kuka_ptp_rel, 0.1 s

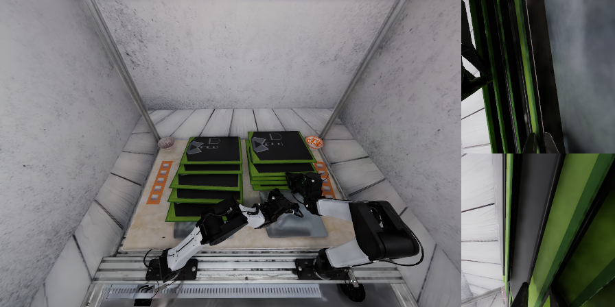R joints 4 91 28 35 -10 81, 402 -245 85, 86 23 -45, -41 -19 -89, 21. L joints -66 136 80 28 -39 69, 336 -181 39, 86 -37 -35, -34 11 -94, 5. Camera -59 61 801, 66 0 -75, 0 -100 -1

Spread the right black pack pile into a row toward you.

R: GRIP(22.3)
L: GRIP(0.0)
